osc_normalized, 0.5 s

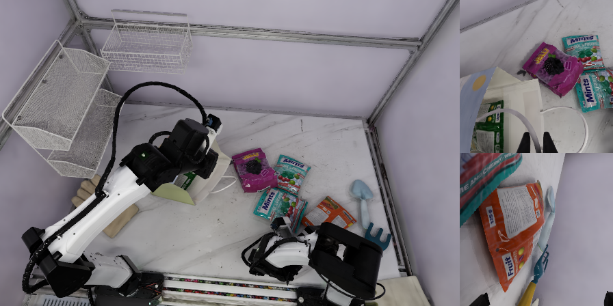R 172 -254 85, 65 -67 -35, 25 -25 94, 91. L 302 81 304, 60 -35 -72, -50 -87 1, 8. Camera -100 6 942, 55 3 -84, 8 -100 2

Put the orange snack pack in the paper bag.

[0.037, -0.046, -0.150, 0.046, 0.033, 0.041, -0.97, 0.000, 0.000, 0.000, 0.000, 0.000, 0.000, 0.93]
